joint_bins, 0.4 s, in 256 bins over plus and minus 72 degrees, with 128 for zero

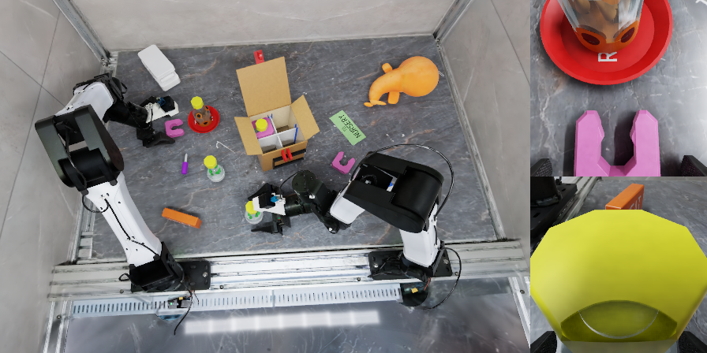R joints 55 121 31 64 -37 -16, 151 86 22, -8 93 -35, 100 8 0, 88. L joints 17 135 100 -60 35 99, 437 341 17, 10 -57 -81, -98 -17 0, 88. Camera -21 53 804, 34 0 -94, -5 -100 -2

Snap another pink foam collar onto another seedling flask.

128 128 128 128 128 128 73 128 128 128 128 128 128 74
